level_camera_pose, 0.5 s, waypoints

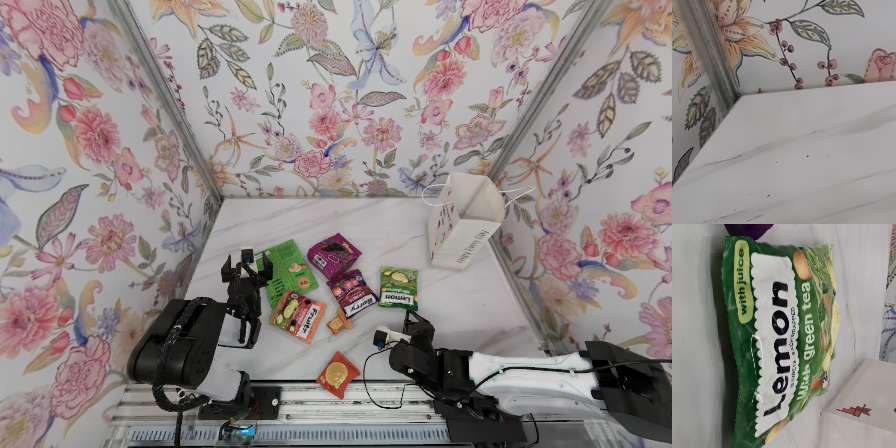R 209 729 254, -3 47 88, 3 -88 47, 36. L -276 667 420, -28 7 96, 94 23 25, 94. Camera 799, 0 77 64, 100 0 0
R552682313497547588503412547036 L431667355472507596594523525094

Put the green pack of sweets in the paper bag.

R549696317501539592504408539036
